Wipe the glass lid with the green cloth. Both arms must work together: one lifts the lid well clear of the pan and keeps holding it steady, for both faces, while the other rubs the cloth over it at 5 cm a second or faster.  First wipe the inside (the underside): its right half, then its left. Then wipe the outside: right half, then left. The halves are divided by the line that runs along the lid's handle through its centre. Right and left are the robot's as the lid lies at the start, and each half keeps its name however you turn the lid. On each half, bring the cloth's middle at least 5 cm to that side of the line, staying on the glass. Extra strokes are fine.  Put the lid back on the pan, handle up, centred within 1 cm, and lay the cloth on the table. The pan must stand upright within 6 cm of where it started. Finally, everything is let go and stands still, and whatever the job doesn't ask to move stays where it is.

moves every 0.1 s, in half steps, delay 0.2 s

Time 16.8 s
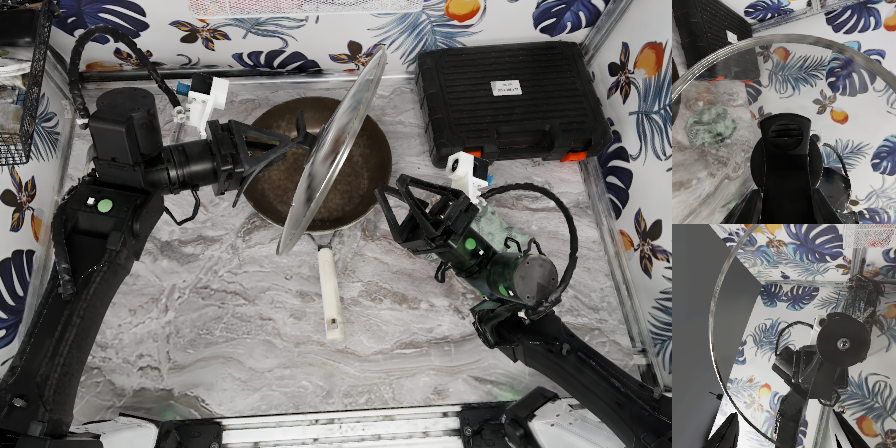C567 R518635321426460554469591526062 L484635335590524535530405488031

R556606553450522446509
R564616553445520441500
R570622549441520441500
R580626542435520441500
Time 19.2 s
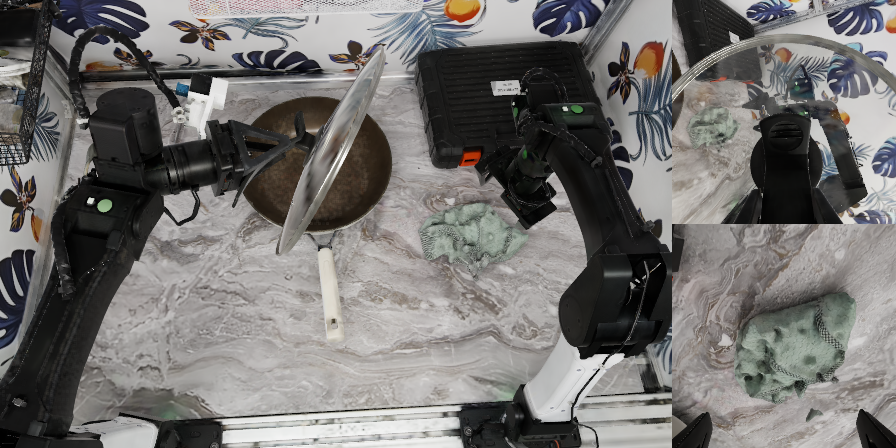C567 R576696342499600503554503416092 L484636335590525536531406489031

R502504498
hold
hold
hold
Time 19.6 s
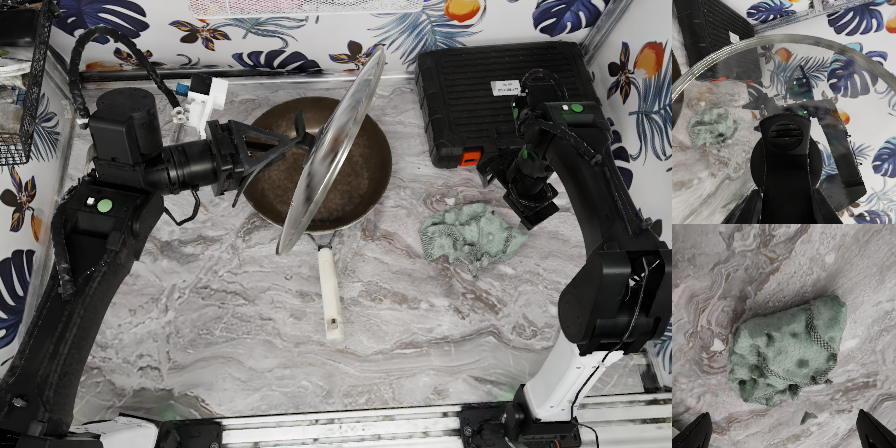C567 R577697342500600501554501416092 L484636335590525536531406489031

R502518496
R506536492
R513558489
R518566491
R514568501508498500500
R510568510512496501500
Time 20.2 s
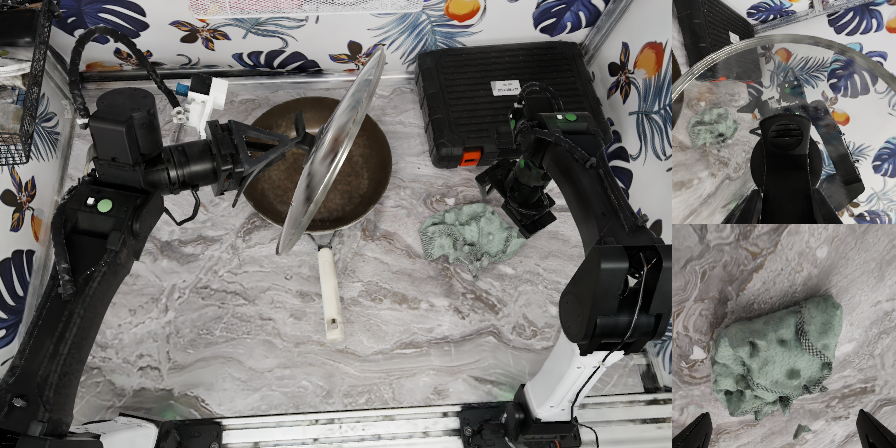C567 R578704339500600496553497415092 L484636335590525536531406489031

R503564518514496501500
R499564522514496501500
R499560520512498501500
R501564512506498500500
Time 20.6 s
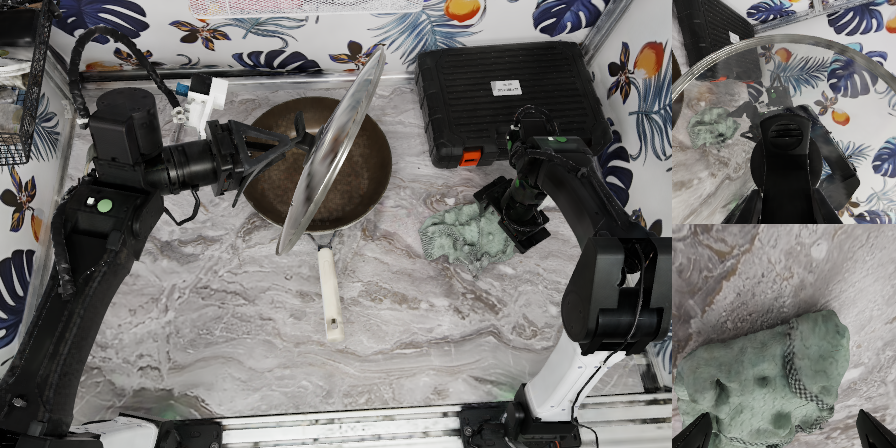C567 R580715337500600497553497415092 L484636335590525536531406489031

R502550508
R500548504
R500544504
R500542502
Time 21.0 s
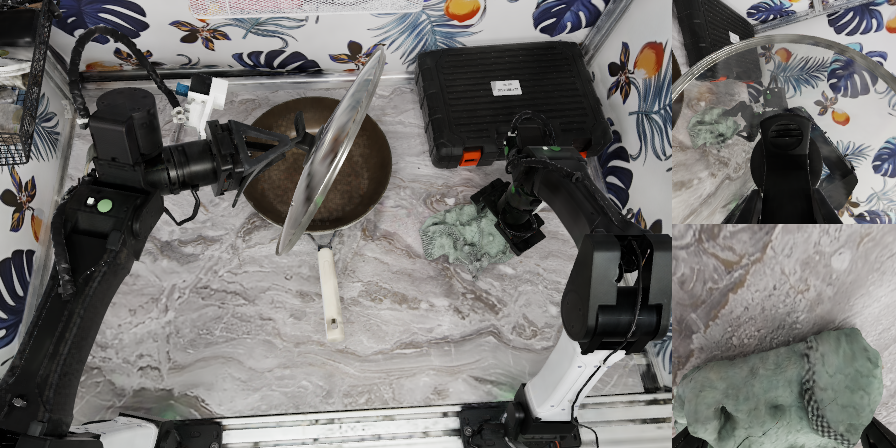C567 R580720339500600500553500415092 L484636335590525536531406489031

R500540502
R498538502
R498536502
R498536502
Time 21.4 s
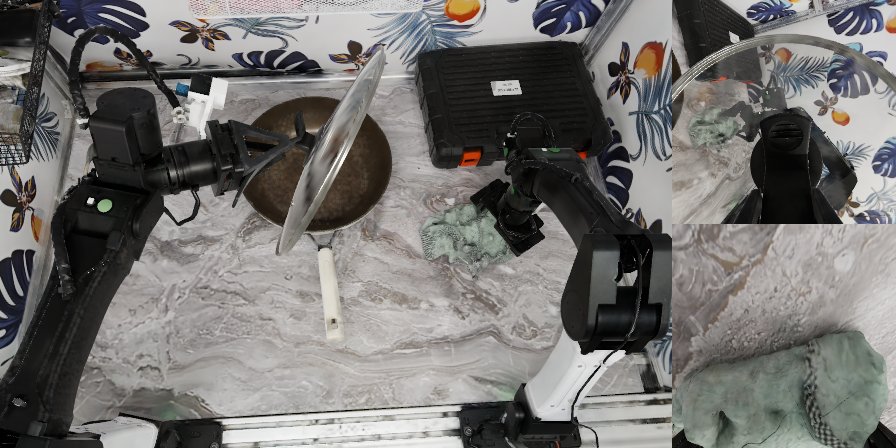C567 R580720339500600501553500415092 L484636335590525536531406489031

R498536502
R498536502
R498536502
R498536502
R498536502
R498536502
R498536502
R498536502
R498536502
R498536502
R500536502
R498536502
R498536502
R498536502
R498536502
R498536502
R498536502
R498536502
R498536502
R498536502
R498534502
R498534502
R498536502
R498536502
R498534502
R498534502
R498536502
R498534502
R498534502
R498536502500500502460
R498534502500500502460
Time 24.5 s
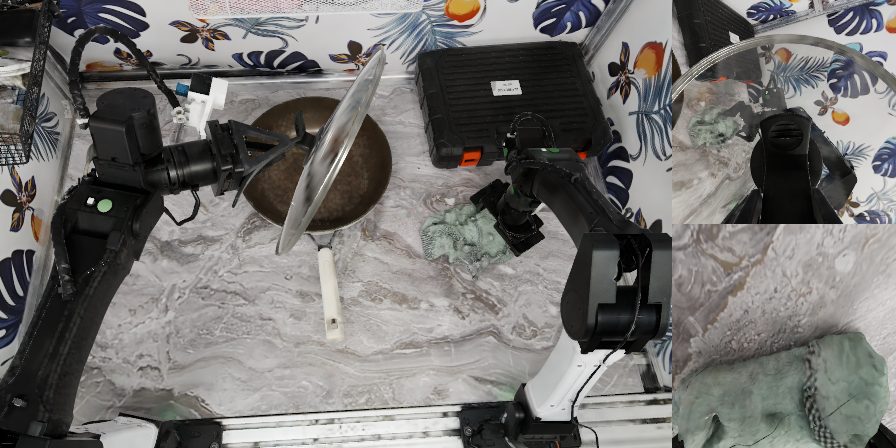C567 R580721339500600501553500415092 L484636335590525536531406489031

R498538498498498502460
R500546494494498500460
R513566485486500493460
R519566473482500491471
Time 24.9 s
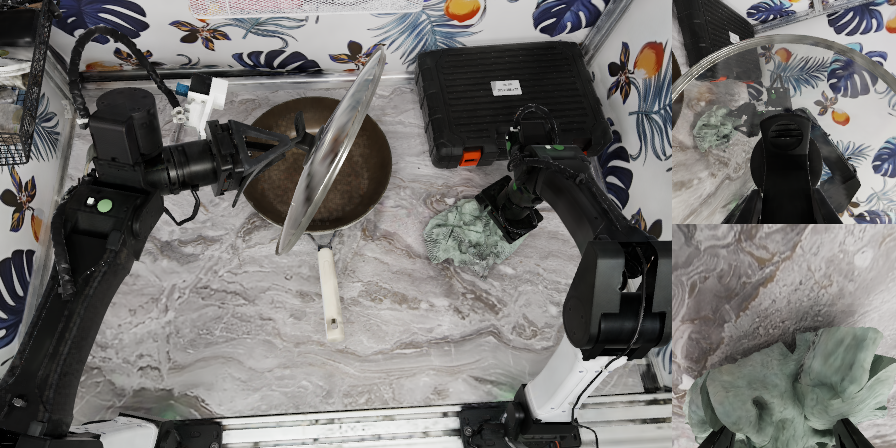C567 R578717342496600507554508416053 L484636335590525536531406489031

R525566471483502487480
R536566468481502485495
R538566468481502485500
R536566468481502485500
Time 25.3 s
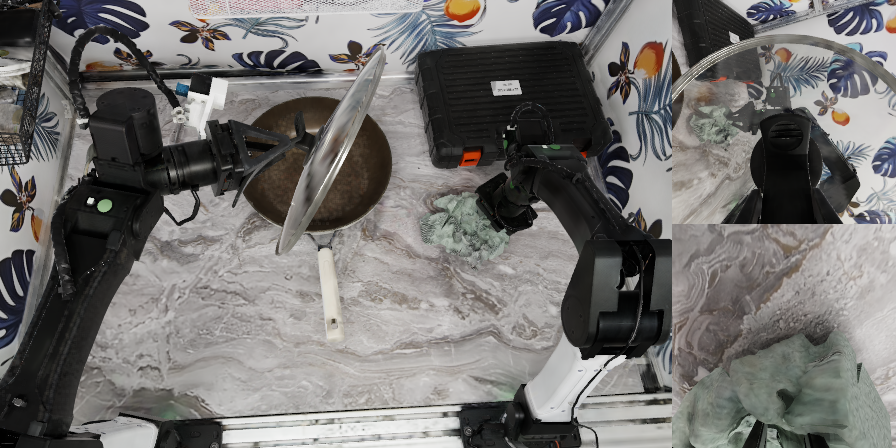C567 R575717343492599509554512417021 L484636335590525536531406489031

R536566468481502485500
R536566468481502485506
R536566468481502485500
R535566470483502485500
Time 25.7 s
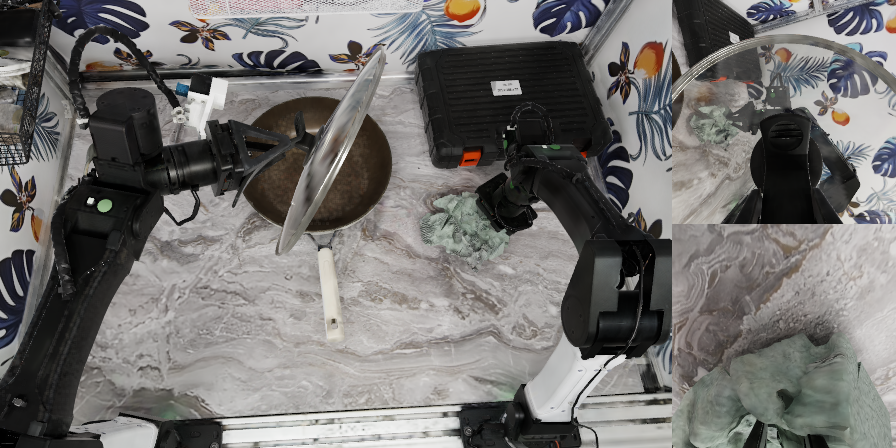C567 R575717343492599509554512417021 L484636335590525536531406489031

R535566470483502485500
R536566468481502485500
R536566468481502485500
R536566468481502485500
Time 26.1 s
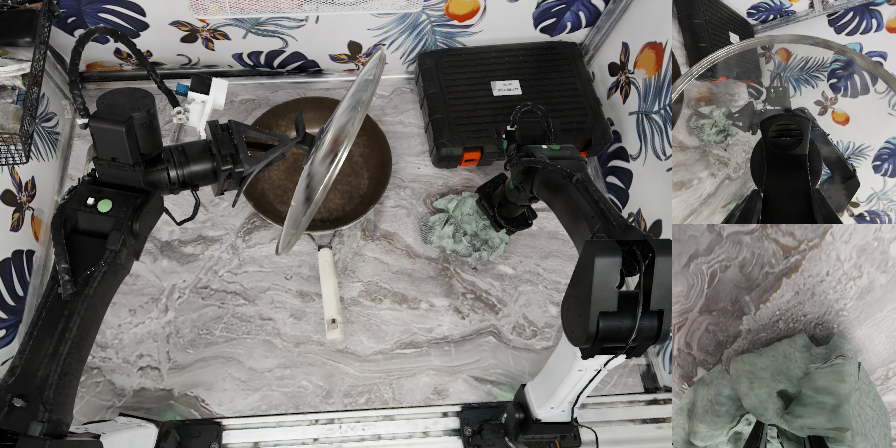C567 R575717343493599509554511417021 L484636335590525536531406489031

R536564468481502485500
R536564468481502485500
R536564468483502485500
R535564470483502485500
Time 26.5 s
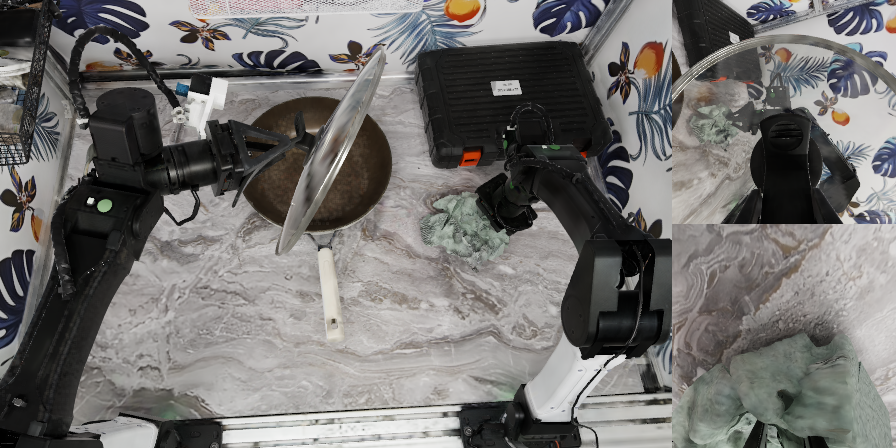C567 R575717343493599509554511417021 L484636335590525536531406489031

R535564470483502485500
R536564468481502485500
R536564468481502485500
R536564468481502485500
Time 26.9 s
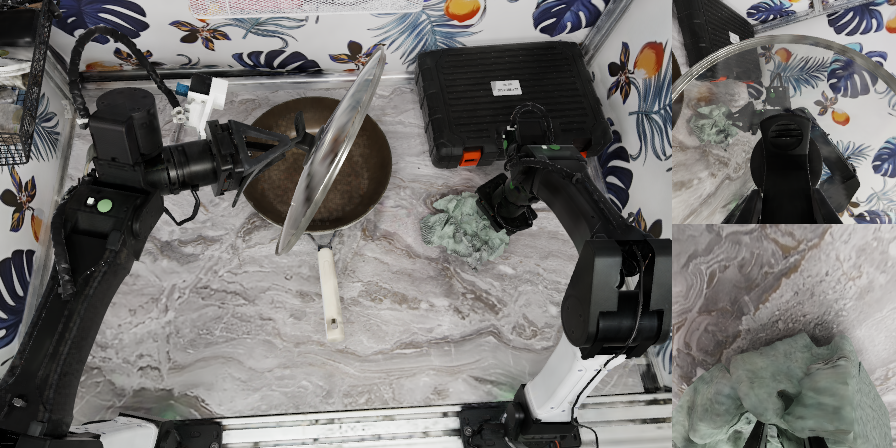C567 R575717343493599509554511417021 L484636335590525536531406489031

R535564470483502485500
R535564470483502485500
R535564470483502485500
R536564468481502485500
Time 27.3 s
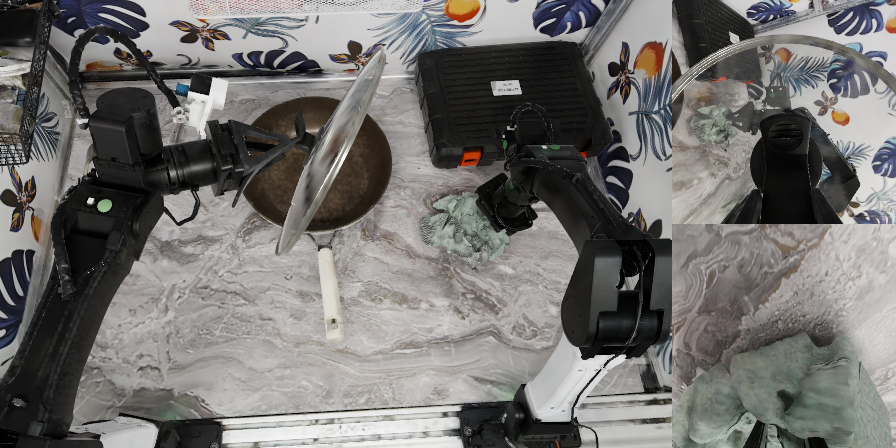C567 R575717343493599509554511417021 L484636335590525536531406489031

R536564468481502485500
R536564468481502485500
R535564470483502485500
R535564470483502485500
R535564470483502485500
R536564468481502485500
R536564468481502485500
R535564470483502485500
R535564470483502485500
R535564470483502485500
R536564468481502485500
R536564468481502485500
R535564470483502485500
R535564470483502485500
R535564470483502485500
R535564470483502485500
R535564470483502485500
R535564470483502485500
R535564470483502485500
R535564470483502485500
R535562470483502485500
R535564470483502485500
R535564470483502485500
R535564470483502485500
R533564469483502485500
R533562469483502485500
R533564469483502485500
R533562469483502485500
R535562470483502485500
R535562470483502485500
R533562469483502485500
R533562469483502485500
R533562469483502485500
R533562469483502485500
R533562469483502485500
R533562469483502485500
R533562469483502485500
R533562469483502485500
R533562469483502485500
R533562469483502487500
R533562469483502487500
R533562469483502487500
R533562469483502487500
R533562469483502487500
R533562469483502485500
R533562469483502487500
R533562469483502487500
R533562469483502487500
R533562469483502487500
R533562469483502487500
R533562469483502487500
R533562469483502487500
R533562469483502487500
R533562469483502487500
R533562469483502487500
R533562469483502487500
R533562469483502487500
R533562469483502487500
R533562471483502487500
R533562469483502487500
R533562471483502487500
R533562471483502487540
R533562469483502487540
R532558465481502487540
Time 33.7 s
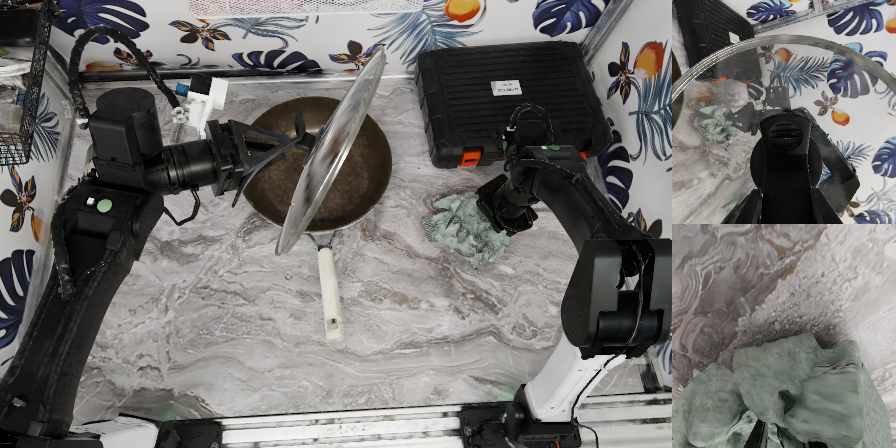C567 R576717343493599509554511417029 L484636335590525536531406489031

R536564448473502483534
R539566442471502483526
R543572432467502480510
R543574426463502480500
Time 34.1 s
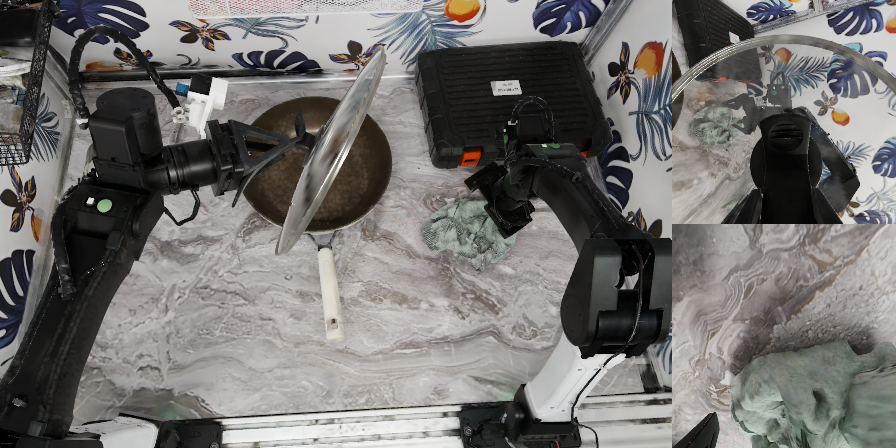C567 R574716348490598516554519418087 L484636335590525536531406489031

R543574426463502480500
R543574426465502480500
R539574430465502480500
R537574434465502480500
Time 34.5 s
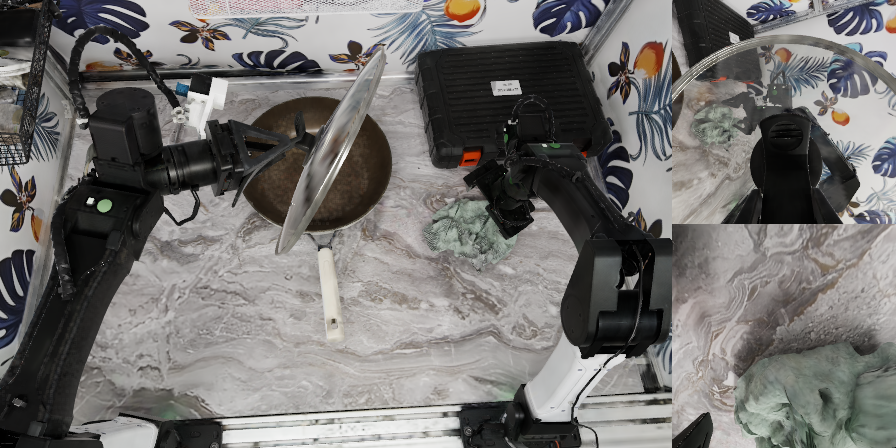C567 R574716349491598517554519418091 L484636335590525536531406489031

R535574440465502482500
R533574441465502482500
R533574441465502482500
R531572441467502482500
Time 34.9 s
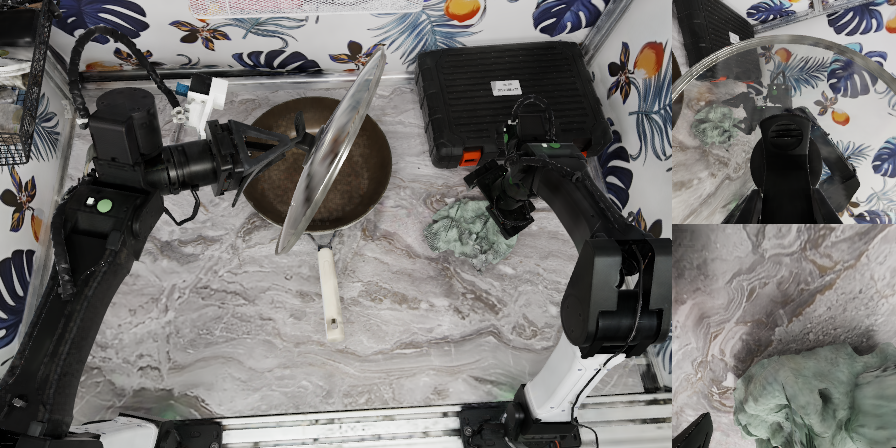C567 R574716349491598516554518418091 L484636335590525536531406489031

R531572441467502482500
R531572441467502482500
R531572441469500485500
R529572441469500485500
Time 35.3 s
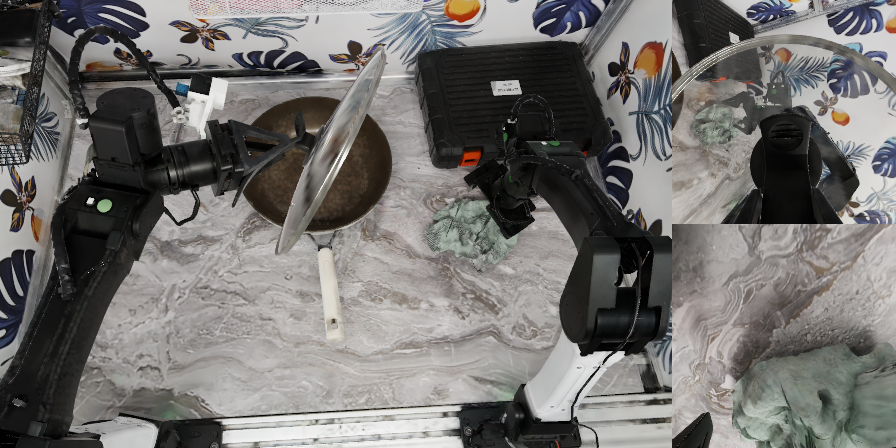C567 R575716349492599515553517417091 L484636335590525536531406489031

R529572441469500485500
R529572443469500485500
R527572443469500485500
R527572443469500485500
R527572443469500487500
R527572443469500487500
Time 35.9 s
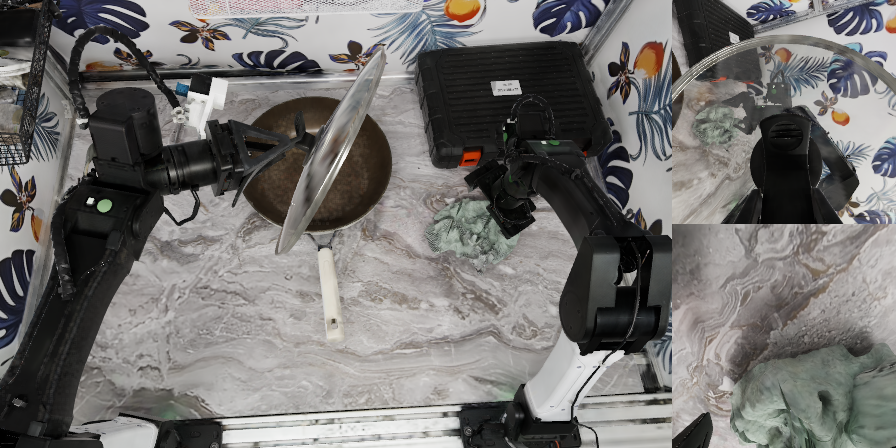C567 R575716348493599515553516417091 L484636335590525536531406489031

R525572443471500487500
R525570443471500487500
R525570445471500487500
R523570445470500489500
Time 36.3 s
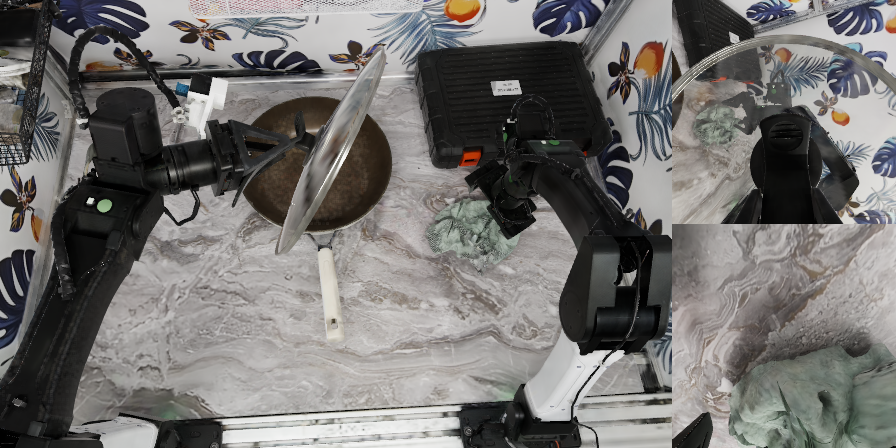C567 R576716348494599514553515417091 L484636335590525536531406489031

R523570445470500489500
R521570445470500489500
R521570445470500489500
R518570447470500491500
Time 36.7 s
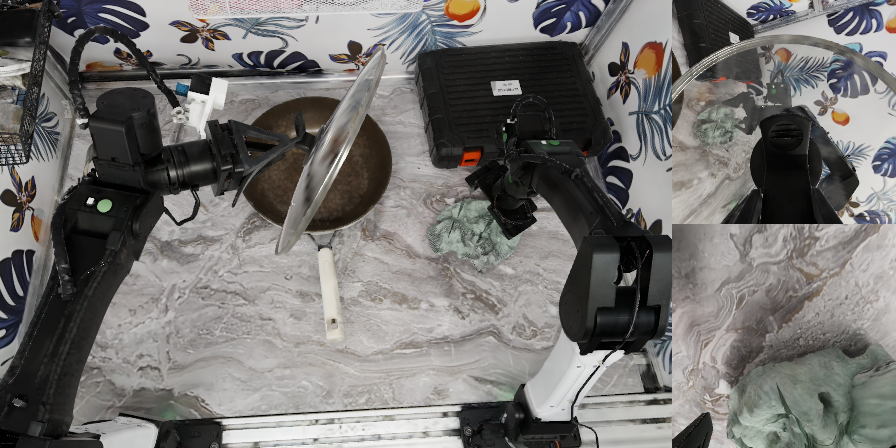C567 R576716348495599514553514416091 L484636335590525536531406489031

R516570449472500493500
R510568450474500495500
R504564454476498499500
R490556461480498505500
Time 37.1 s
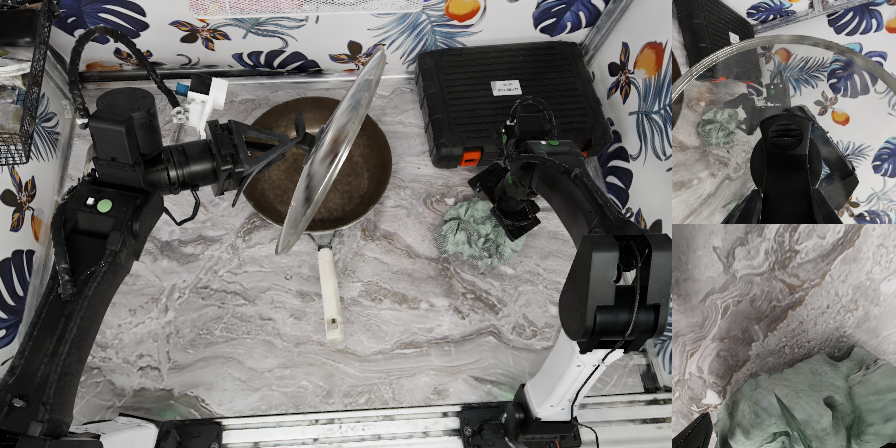C567 R579717346501599511553509416091 L484636335590525536531406489031

R483548469484498507500
R481546469484498509500
R481544471484498509500
R481544471484498509500
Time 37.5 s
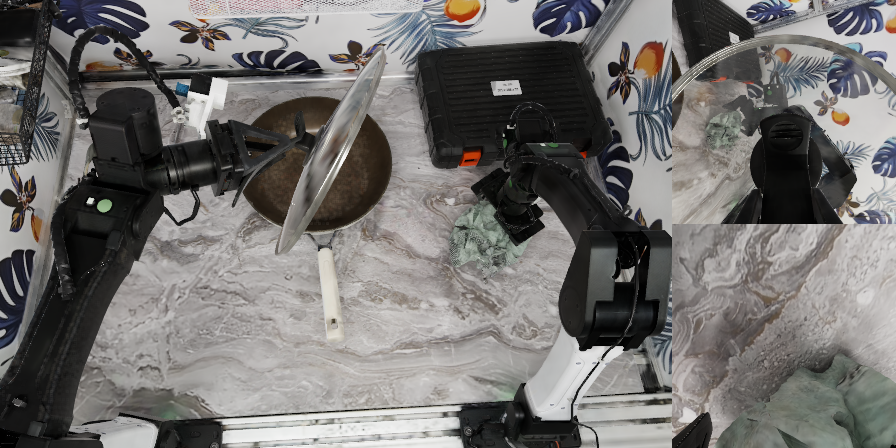C567 R581720345504600508553504415092 L484636335590525536531406489031

R481544471484498509500
R481544471484498509500
R481544471484498509500
R481544471484498509500
R481544471484498509500
R481542471486498509500
R481542471486498509500
R500500500500500500500
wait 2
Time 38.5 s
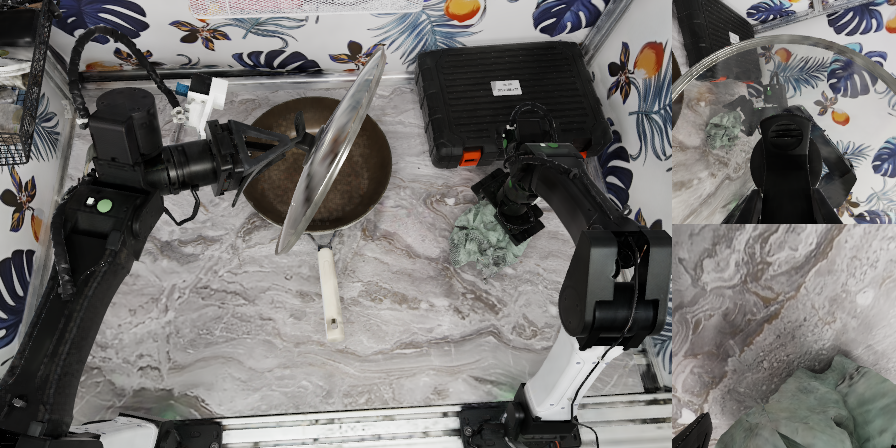C567 R581720345505600508553504415092 L484636335590525536531406489031

R496502500
R496502502
R496502502
R496502502
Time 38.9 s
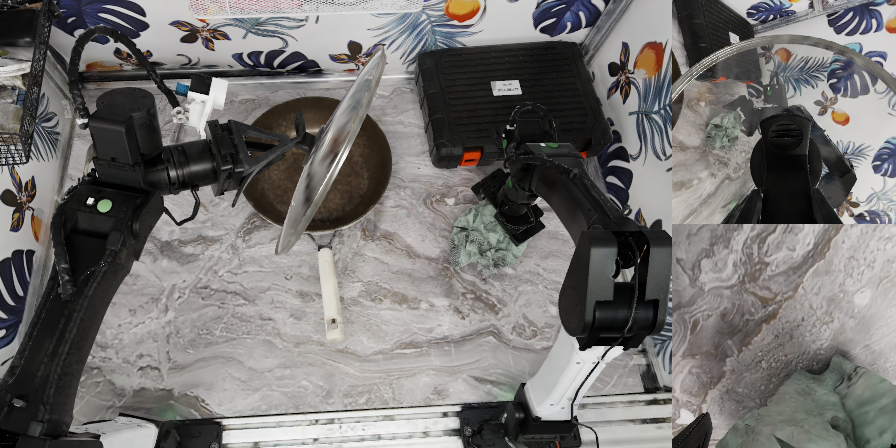C567 R582720345505600507553504415092 L484636335590525536531406489031

R496502502
R496502502
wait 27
R500486500
R500470500
R500454500494500504500
R502442496488500505500
R506444492486500503500
R511454480484500501500
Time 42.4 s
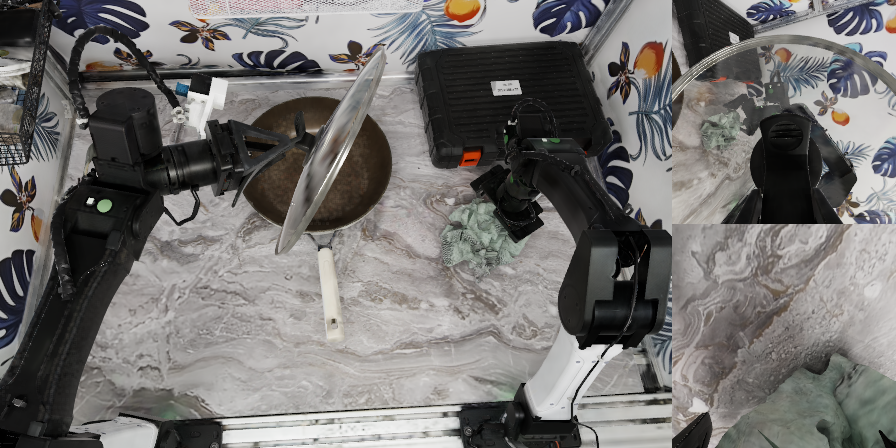C567 R580717346501600507553506415092 L484636335590525536531406489031

R511472472486500497500
R511484472488500495500
R513488477492498494500
R513488483494498494500
